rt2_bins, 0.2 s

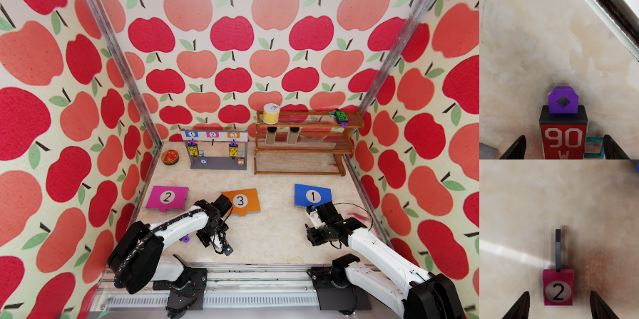R 156 -249 30, 24 9 -97, 32 -95 0, 56. L 154 183 37, 1 0 -100, -65 76 0, 69. Camera -131 77 889, 64 0 -77, -1 -100 0

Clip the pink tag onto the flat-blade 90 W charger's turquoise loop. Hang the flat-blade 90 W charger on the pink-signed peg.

0 129 129 124 128 128 128 105 128 128 124 128 128 128 67
